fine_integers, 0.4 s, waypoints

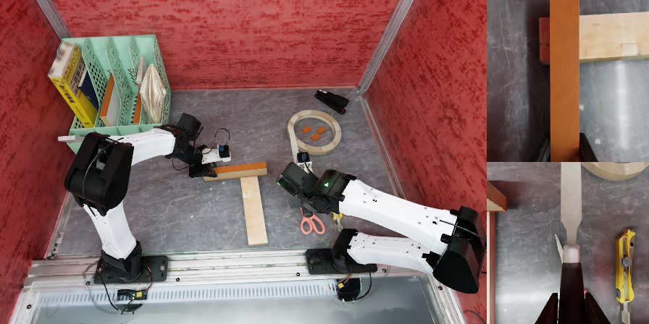R 182 -205 119, 50 -12 -86, 1 -99 14, 22. L 303 71 51, 0 -54 -84, -100 -1 1, 22. Camera -164 -1 848, 53 -3 -85, -4 -100 1
18161,-20455,11887,29029,767,7790,2161,30296,7131,5141,19101,-18813,5515,2190

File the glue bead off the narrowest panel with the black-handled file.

19998,-22259,12772,29162,647,7863,0,30284,7138,5137,19135,-18828,5454,0
